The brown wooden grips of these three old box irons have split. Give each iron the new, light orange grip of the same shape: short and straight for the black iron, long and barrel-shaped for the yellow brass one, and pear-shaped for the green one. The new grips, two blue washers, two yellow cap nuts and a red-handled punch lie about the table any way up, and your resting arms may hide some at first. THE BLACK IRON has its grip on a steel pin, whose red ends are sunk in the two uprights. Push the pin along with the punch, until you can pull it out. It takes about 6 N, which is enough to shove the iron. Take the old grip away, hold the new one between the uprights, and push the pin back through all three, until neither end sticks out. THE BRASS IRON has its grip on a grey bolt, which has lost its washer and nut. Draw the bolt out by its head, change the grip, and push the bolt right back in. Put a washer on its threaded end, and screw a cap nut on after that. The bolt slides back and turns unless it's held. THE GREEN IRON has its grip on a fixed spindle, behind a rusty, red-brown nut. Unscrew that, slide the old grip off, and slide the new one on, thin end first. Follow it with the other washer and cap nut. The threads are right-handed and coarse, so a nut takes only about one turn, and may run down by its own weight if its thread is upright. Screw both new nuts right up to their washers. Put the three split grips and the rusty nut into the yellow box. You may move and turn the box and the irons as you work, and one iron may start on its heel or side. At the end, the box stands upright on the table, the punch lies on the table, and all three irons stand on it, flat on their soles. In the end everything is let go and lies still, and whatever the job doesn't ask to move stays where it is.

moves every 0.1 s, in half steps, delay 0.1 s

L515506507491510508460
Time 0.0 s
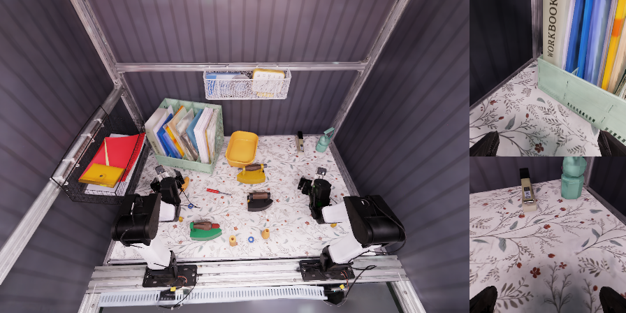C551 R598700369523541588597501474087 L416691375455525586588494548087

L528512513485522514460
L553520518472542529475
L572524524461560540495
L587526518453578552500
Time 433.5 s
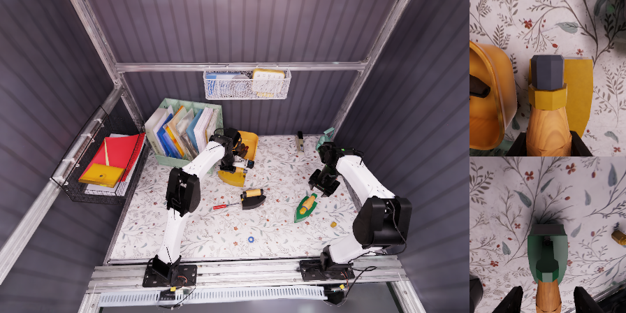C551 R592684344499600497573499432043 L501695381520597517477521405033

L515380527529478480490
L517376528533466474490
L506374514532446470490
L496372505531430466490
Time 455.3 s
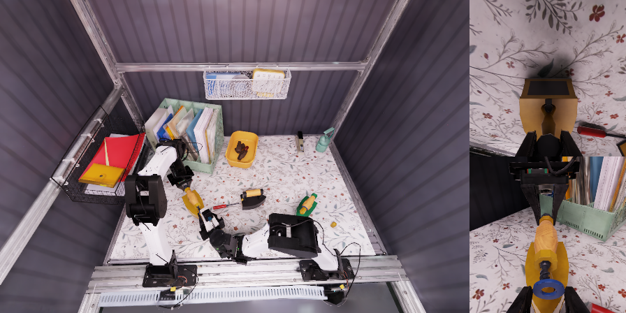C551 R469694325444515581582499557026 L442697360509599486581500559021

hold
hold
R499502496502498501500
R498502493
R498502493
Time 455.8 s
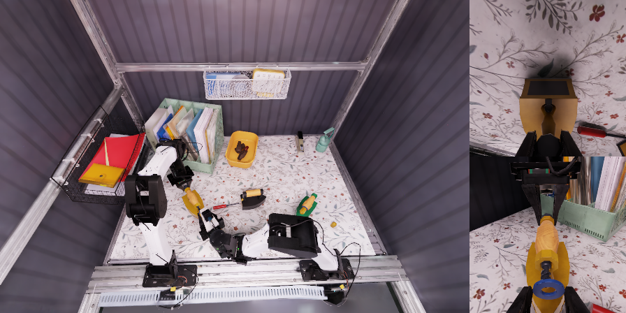C551 R469694325444515581582499557026 L442697360509599486581500559021

R498500493
R498498493
R500500494
R500500494
R499500496
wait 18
R500504500
R500508500
R500508500499500498500
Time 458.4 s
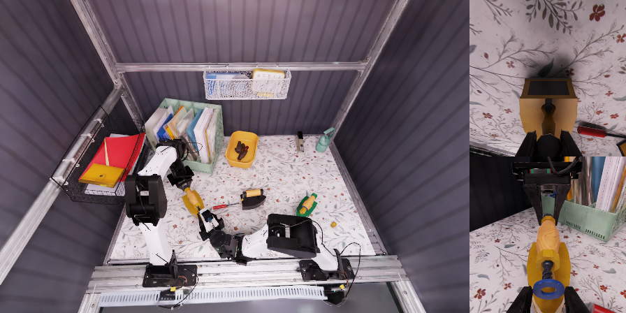C551 R468694325443514581582499557026 L442697360509599486581500559021

R500504500
hold
hold
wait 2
R501500504
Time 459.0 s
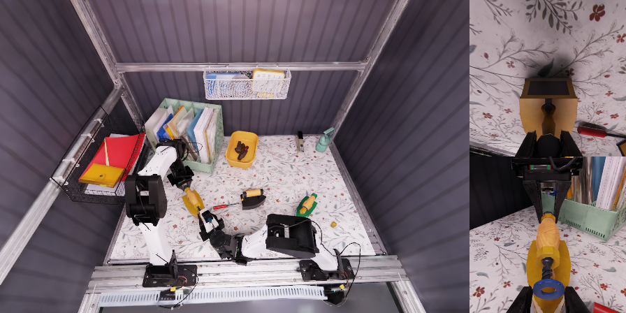C551 R468695324443515581582498557026 L442697360509599486581500559021

R501498509500502500500
R498496512
R496496513
R493496515501504502500
R491496516
R489496515
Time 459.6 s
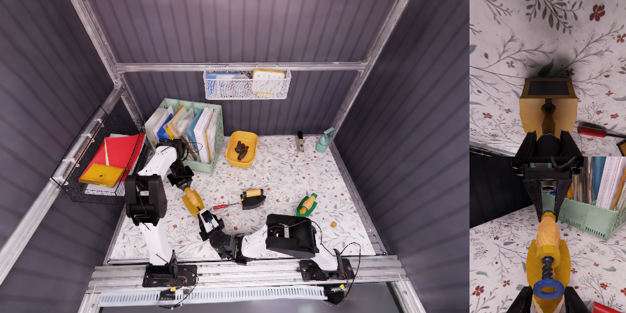C551 R468695325443515581582498557026 L442697360509599486581500559021

R493496517
R495496517
R497496516
R497496516
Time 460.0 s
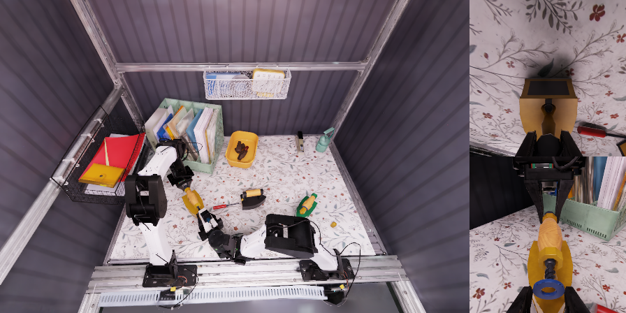C551 R467695325444515581582498557026 L442697360509599486581500559021

R496496513
R494496513488502519500
R491498508476502537500
R493498504463500552500
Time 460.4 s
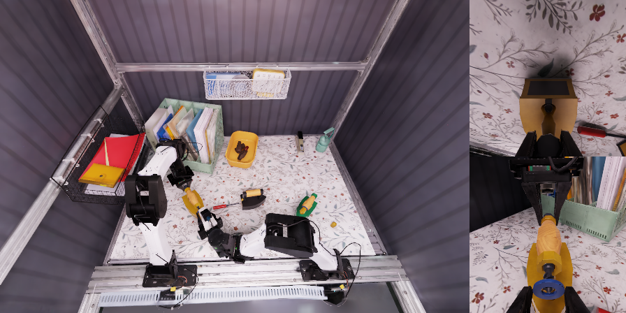C551 R467695326444514581582502557026 L442697360509599486581500559021

R492496500458498562500
R491492501454498568500
R494488500452496569500
R498488501451494571500
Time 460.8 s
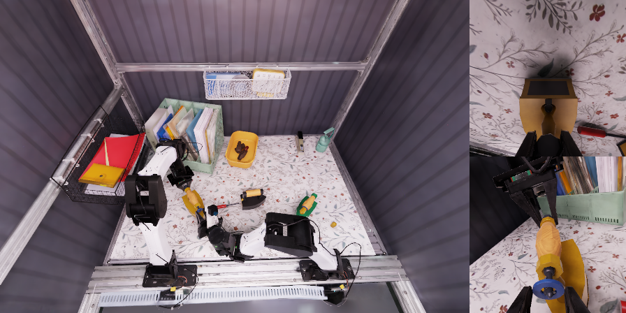C551 R466695327441514580578534552026 L442697360509599486581500559021

R500488500453494573500
R503488497452494575500
R502486499452496575500
R502490499452496575500
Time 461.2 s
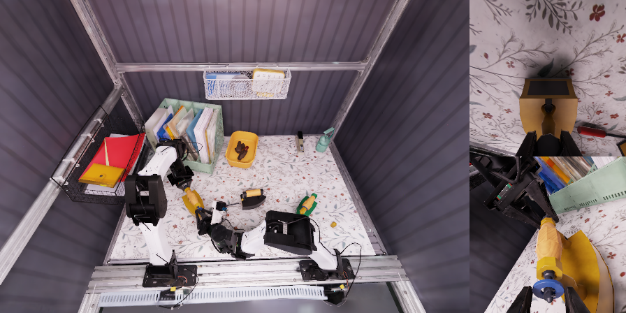C551 R466696327436512576561568541026 L442697360509599486581500559021

R501492498452496575500
R501490498454496576500
R501490496454496574500
R503490497456496570500
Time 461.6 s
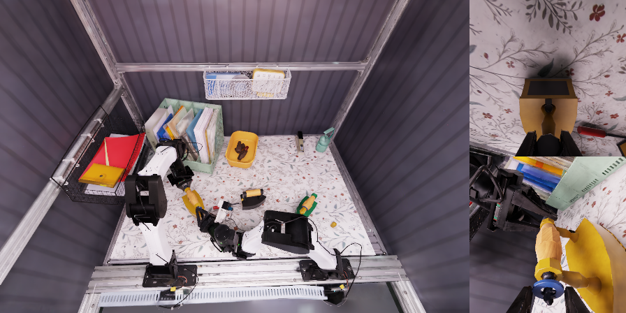C551 R465696327433507574534592522026 L442697360509599486581500559021

R505488497457496566500
R505490497468496549500
R505494497481496534500
R505494497489498522500
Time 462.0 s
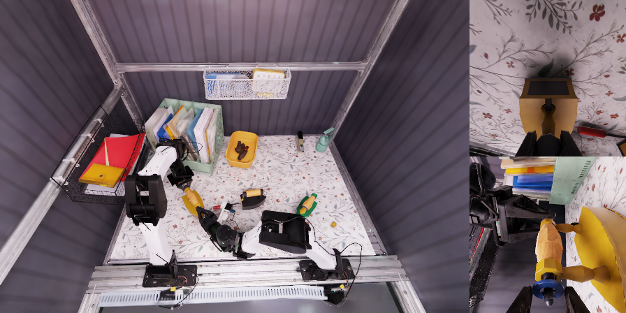C551 R464696327432503573508600504026 L442697360509599486581500559021

R505494497496498513500
R505494497497498510500
R505494497500498506500
R505494497500498506500
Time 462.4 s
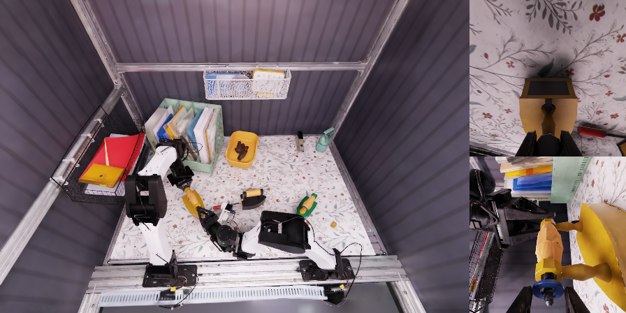C551 R464696327432502573503600501026 L442697360509599486581500559021

R505494497500498506500
R504494499
R502494499
R502494501
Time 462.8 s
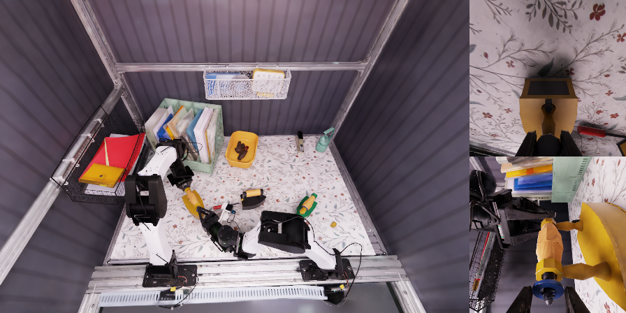C551 R464696327431501572502600500026 L442697360510599486581500559021

R502494501
R502494501
R499494502
R499494502
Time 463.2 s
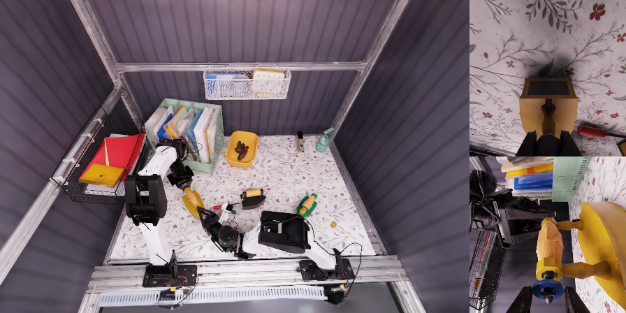C551 R465696326431501572501600500026 L442697360510599486581500559021

R499494502
R499496502
R499496502
R499496502
R499496504
R496496505
R493498508500500500500
R490498512
R487498515500498500500
R484498518
R485498516
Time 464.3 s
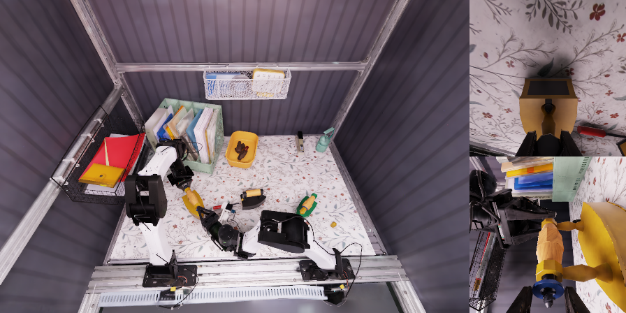C551 R464696327430500572501600500026 L442697360510599486581500559021

R485498514
R489502509
R489502507
R489502507
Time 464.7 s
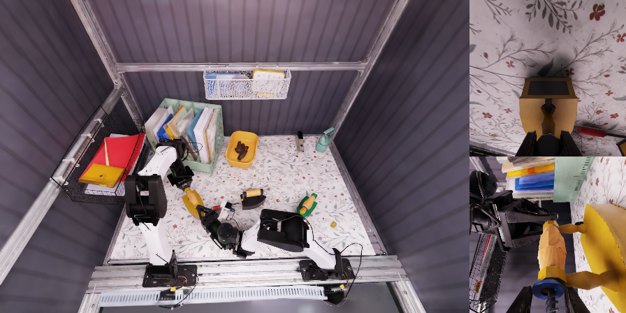C551 R463695329430500572500600501026 L442697360510599486581500559021

R489502507
R489502507
R489502507
R492500506
R492500506
R494500505
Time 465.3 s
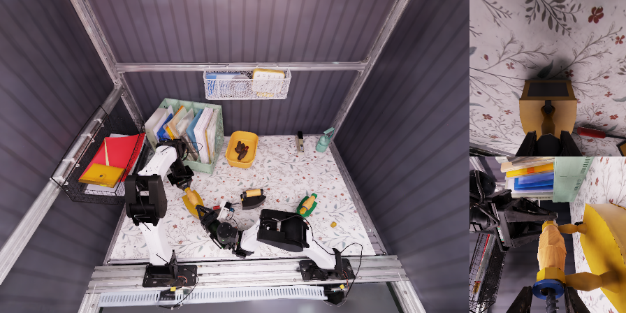C551 R463696329430500572500600500026 L442697360509599487581500559021

R494500505
R494500505
R494500505
R494500505
R494500505
R496500505
R494500505
R494500505
R494500505
R496498499
R498496493
R500494494
R500494494
R500494494500498500514
R500494494500498500514
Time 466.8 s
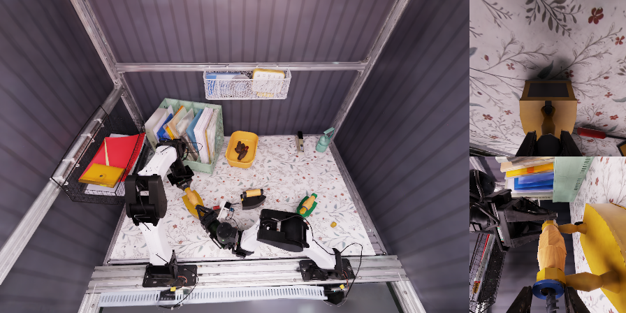C551 R463696329430500572501600500028 L442697360509599487581500559021

R500496494500498500510
R502498492
R502498492
R502500492
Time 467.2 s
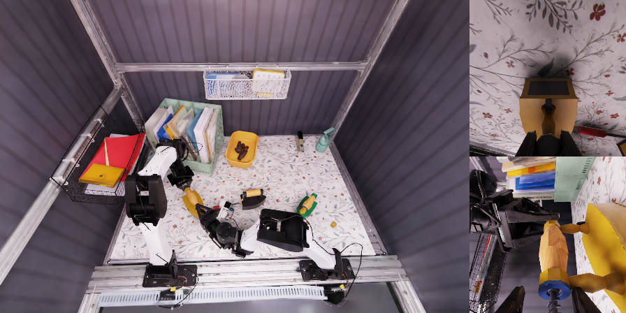C551 R462695329430499572500600501039 L442697360510599486581500559021

R511496485500500500500
R520492477499502502500
R544486457499498502507
R568480441500496500507
R612464442501494496500
R643450456501492496500
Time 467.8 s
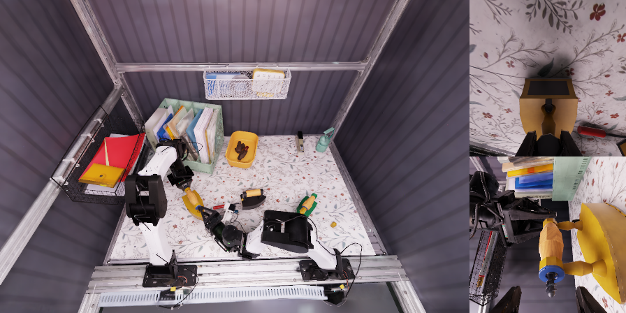C551 R469695324429501570502600500046 L442697360510599486581500559021

R667450474499494489500
R668456478498494485500
R655476485496494478500
R645504485493494467500
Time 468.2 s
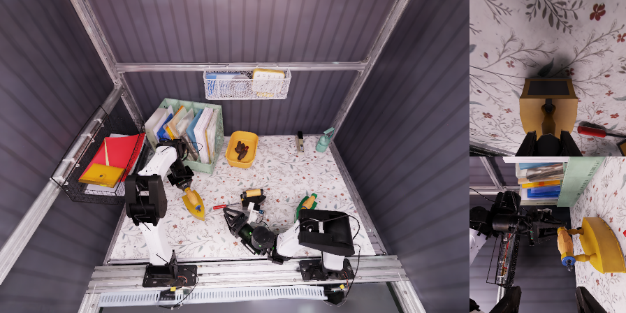C551 R496684320427503569504600500046 L442697360510599486581500559021

R626528486489494459500
R615548485487496454500
R605564484484496449500
R603582485481498444500
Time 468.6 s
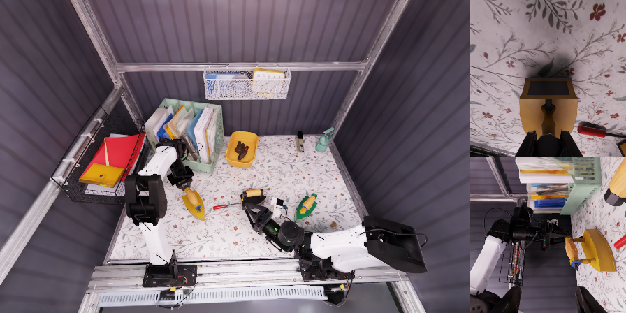C551 R516675320428506569507600498046 L442697360510599486581500559021

R605590486479500439500
R609596485475502438500
R618600482470504434500
R623592479466506433500
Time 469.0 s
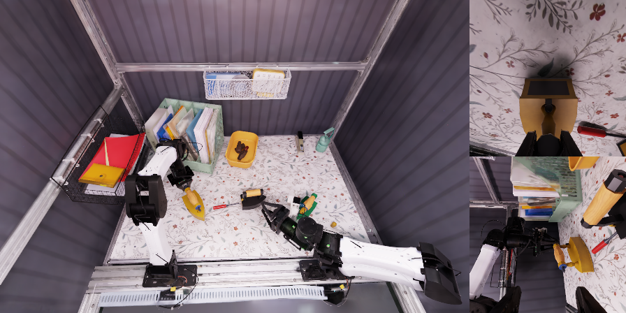C551 R532674320431519570519598492046 L442697360510599486581500559021

R637580475456512432500
R651578471448518430500
R670580470435534432500
R681582467425548437500
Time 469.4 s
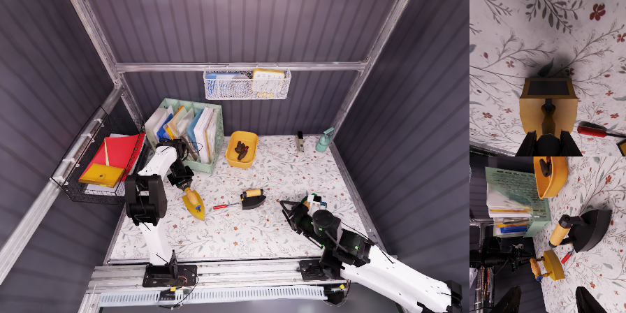C551 R552674321446542573535590475046 L442697360510599486581500559021

R674584465417560450500
R660584463414566461500
R641588462413568478500
R629584462417572489500
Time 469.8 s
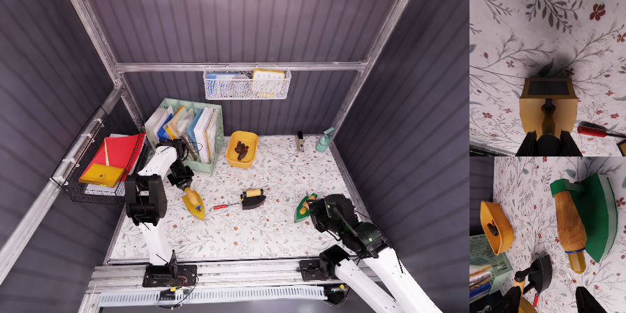C551 R579679322486574566531566432046 L442697360510599486581500559021

R619582465422572503500
R613582472424574515500
R602582475428568522500
R589580477436560526500
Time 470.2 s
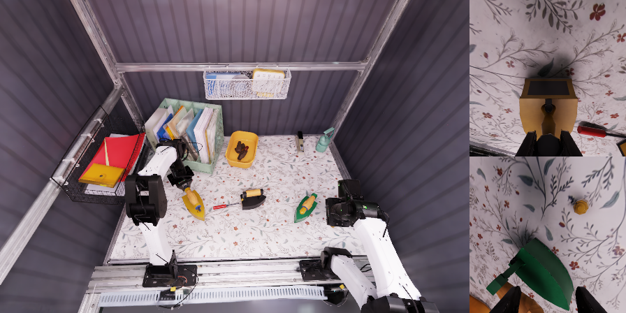C551 R600689321508595531489532406046 L442697360510599486581500559021

R559564476451542523500
R542548477465528519500
R518526481479514513500
R504516480485506508500
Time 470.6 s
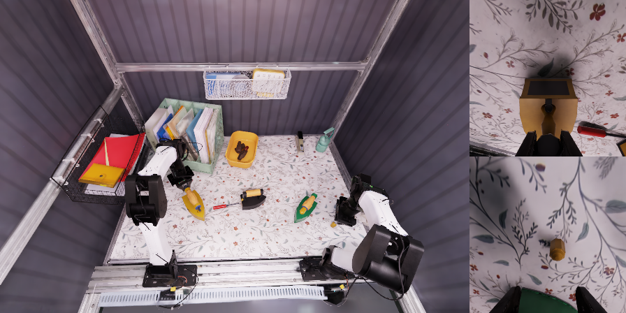C551 R611699321501600506462506408046 L442697360510599486581500559021

R492508479488500505500
R490506478489498503500
R491506476489498503500
R491506476489498503500
R492506479489498503500
R491506481489498503500
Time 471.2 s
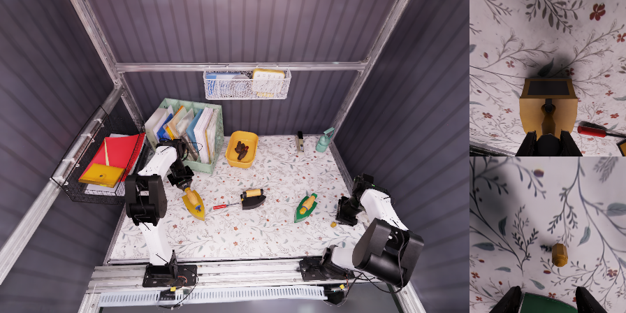C551 R612700321499600505459504409046 L442697360510599486581500559021

R493506483491498501500
R498504487494498500500
R500502492
R500502494
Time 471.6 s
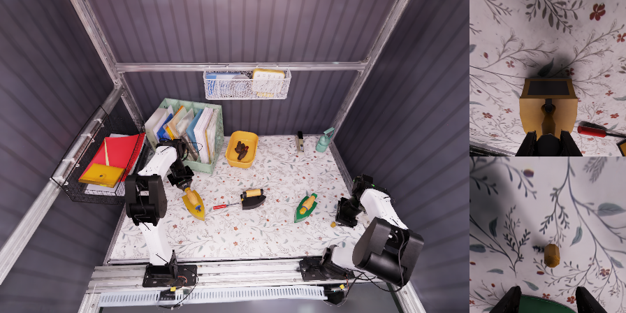C551 R612700320498600502460501408046 L442697360510599486581500559021

R499502496
hold
hold
hold
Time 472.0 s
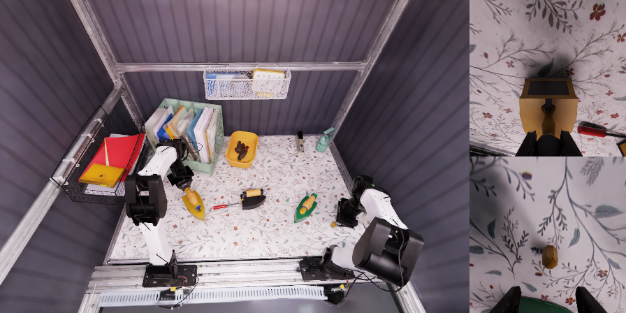C551 R612700319498600501460500408046 L442697360510599486581500559021

R502512507502504499500
R506522514507508496500
R506544514507512498500
R504560514505514497500
R503560511502510499500
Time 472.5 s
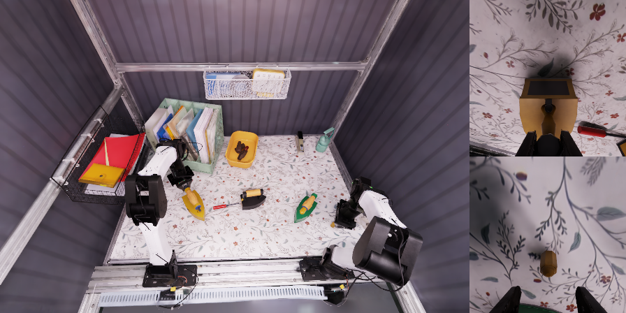C551 R612704318498600500458500409046 L442697360510599486581500559021

R503552511504508499500
R504532514507506498500
R504520514505504497500
R504508514505504497500
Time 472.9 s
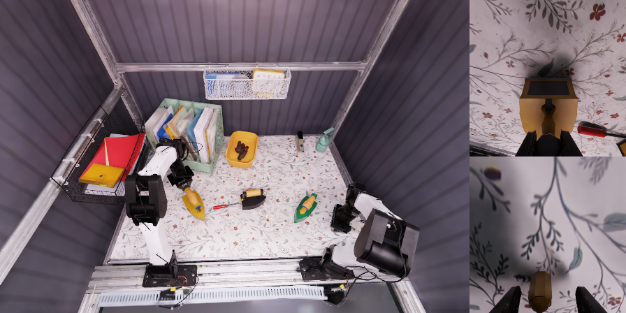C551 R611712318498600498456498410046 L442697360510599486581500559021

R503504511
R503504509
R502502507
R502502507
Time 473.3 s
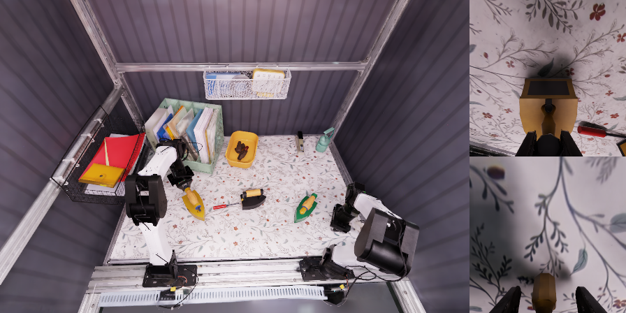C551 R611713318498600499455499411046 L442697360510599486581500559021

R501502504
R501502502502502501466
R499502502500500500466
R500502500500500500481
